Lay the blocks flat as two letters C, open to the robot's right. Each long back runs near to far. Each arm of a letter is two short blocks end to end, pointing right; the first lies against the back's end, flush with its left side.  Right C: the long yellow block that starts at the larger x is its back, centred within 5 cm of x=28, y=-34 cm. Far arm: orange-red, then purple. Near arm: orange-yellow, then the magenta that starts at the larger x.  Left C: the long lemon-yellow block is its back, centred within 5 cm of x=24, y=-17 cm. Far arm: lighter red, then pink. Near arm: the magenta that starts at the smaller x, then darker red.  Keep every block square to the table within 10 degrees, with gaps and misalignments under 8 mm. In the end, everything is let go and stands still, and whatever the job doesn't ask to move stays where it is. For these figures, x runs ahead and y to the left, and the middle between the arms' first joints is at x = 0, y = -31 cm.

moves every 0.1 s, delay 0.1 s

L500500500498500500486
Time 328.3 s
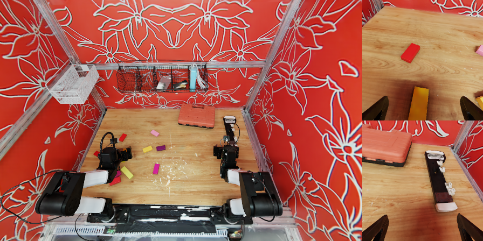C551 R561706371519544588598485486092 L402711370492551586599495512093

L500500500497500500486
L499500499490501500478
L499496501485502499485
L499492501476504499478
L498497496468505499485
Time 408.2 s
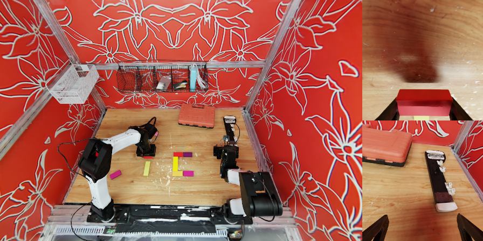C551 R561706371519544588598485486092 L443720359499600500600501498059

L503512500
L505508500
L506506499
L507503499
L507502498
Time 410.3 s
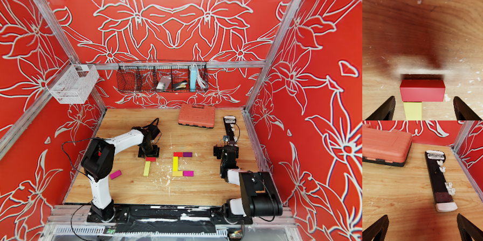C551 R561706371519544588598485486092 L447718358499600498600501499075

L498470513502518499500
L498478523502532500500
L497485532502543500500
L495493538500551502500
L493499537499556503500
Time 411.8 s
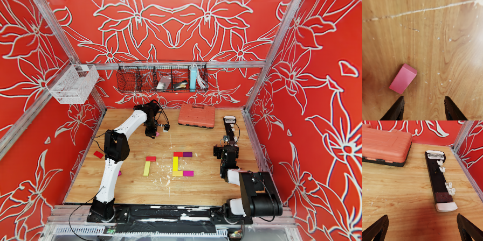C551 R561706371519544588598485486092 L448712400504599510485510402052

L493506527507546506500
L494506520506537505500
L494504511504524503500
L495502509503515502500
L496501508502508501500
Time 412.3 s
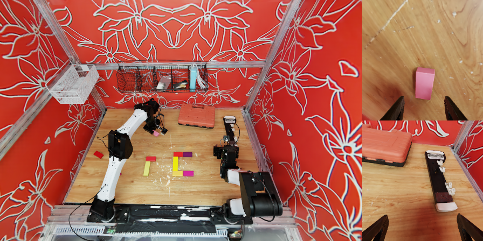C551 R561706371519544588598485486092 L448715407505599514446515417052

L496501505501505501500
L495501505501503500500
L495500504
L495499504
L496499503
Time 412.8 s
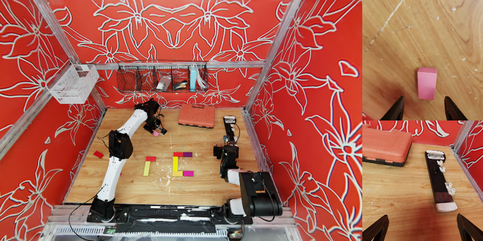C551 R561706371519544588598485486092 L447715408505599514443515419052

L497499503
L500500502
hold
hold
hold
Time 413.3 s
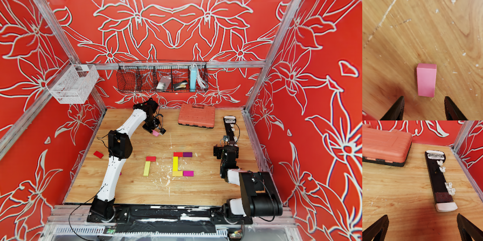C551 R561706371519544588598485486092 L446715409505599515443515419052

hold
L502504500
L502508501
L502515500498499500500
L501523498496499501500
L500527496495500502500
L501524497495500501500
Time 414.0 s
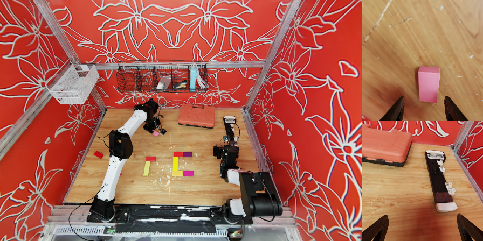C551 R561706371519544588598485486092 L446721409504599513443513419052

L501514499
L502506499
L501501497
L501500498
L501500498
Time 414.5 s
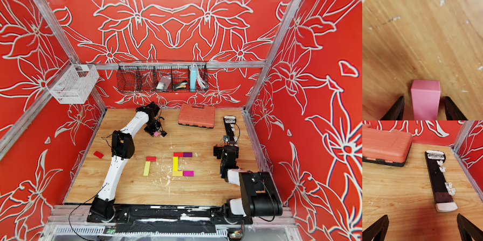C551 R561706371519544588598485486092 L446725409504599511443511419052

L501500498
L501500498
L501500498
L501500498
L501500498
L501500498
L501500498
L501500498
L501500498
L501500498
L501500498499500500463
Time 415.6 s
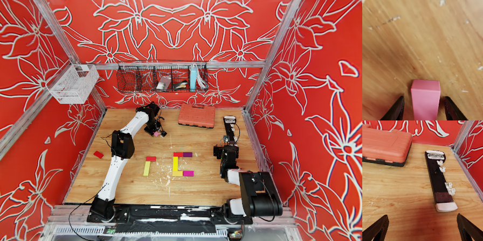C551 R561706371519544588598485486092 L446725409504599511443511419052

L501499498499500500463
L501498499500500500479
L500497500500499501487
L500494501501499500487
L499491501502499500487
L500482500
L501473498503499500490
